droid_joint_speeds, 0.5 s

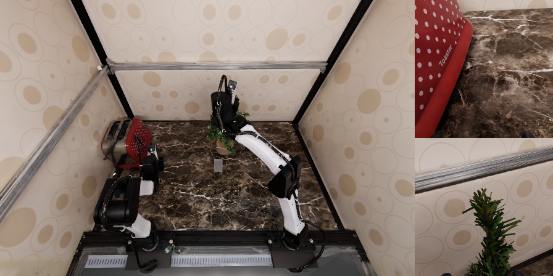R joints 42 123 128 -14 60 14, 521 -50 405, 94 -34 -8, -35 -93 -11, 43. L joints -1 89 23 42 -12 4, 388 348 92, 88 23 -42, 18 -97 -15, 56. Camera -118 62 885, 63 -1 -78, -1 -100 0

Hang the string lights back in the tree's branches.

[0.00, 0.00, 0.02, 0.00, 0.00, 0.00, 0.53, 0.00, 0.00, 0.00, 0.00, 0.00, 0.00, 0.56]
